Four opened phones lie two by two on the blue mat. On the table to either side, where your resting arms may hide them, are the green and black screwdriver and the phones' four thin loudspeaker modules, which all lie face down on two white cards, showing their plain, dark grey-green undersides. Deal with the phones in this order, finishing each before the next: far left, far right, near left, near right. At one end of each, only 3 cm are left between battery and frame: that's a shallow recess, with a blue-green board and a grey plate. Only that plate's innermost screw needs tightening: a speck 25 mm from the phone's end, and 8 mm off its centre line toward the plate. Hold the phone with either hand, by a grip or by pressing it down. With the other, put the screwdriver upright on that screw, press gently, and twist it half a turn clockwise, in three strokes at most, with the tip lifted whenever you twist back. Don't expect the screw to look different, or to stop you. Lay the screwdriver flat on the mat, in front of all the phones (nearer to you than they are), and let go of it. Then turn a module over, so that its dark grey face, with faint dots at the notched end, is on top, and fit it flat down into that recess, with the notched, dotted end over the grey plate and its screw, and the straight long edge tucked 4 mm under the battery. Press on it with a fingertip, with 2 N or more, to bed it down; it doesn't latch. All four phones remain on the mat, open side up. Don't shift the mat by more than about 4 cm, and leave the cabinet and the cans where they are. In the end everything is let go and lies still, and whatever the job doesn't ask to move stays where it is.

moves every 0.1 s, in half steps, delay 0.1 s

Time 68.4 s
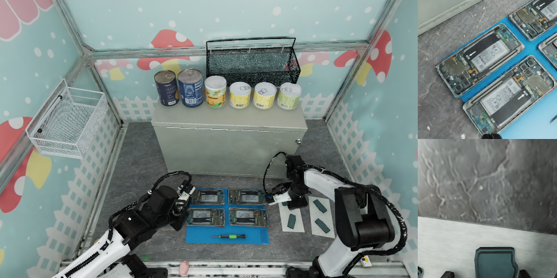C551 R577725343501600500490500599046 L475689325541575551577501436000

hold
hold
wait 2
R498500501500500500495 L500500500500500500506
R498500501500500500495
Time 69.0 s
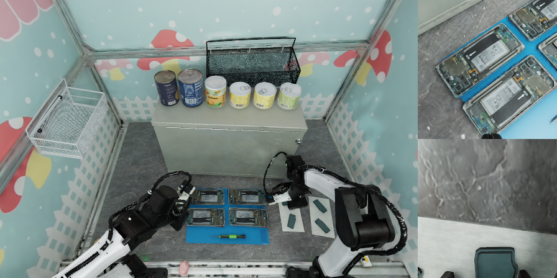C551 R577725343501600500490500599045 L475689325541575551577501436000

R498500501500500500493
R498500501500500500493
R498500501500500500493
R498500501500500500493
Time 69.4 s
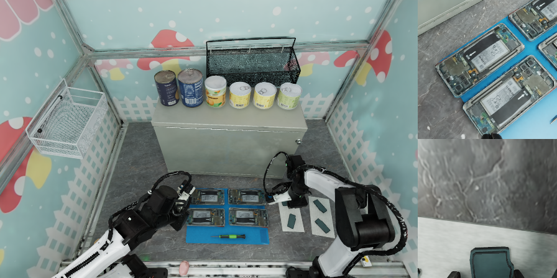C551 R577725344500600501490500599036 L475689325541575551577501436000

R497500499500500500493
R497500499500500500493
R499500498500502500493
R500500500500502500493
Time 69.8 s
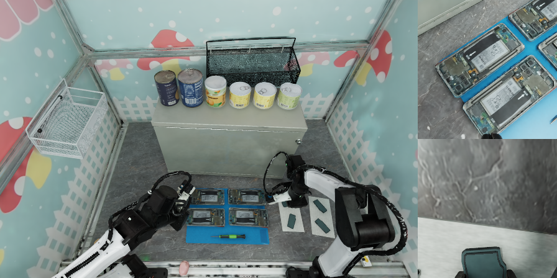C551 R577725344500600501490499599027 L475689325541575551577501436000

R500500500500502500493
R500500500500500500495
R500500500500500500506
R496470497 L505500504498502492540
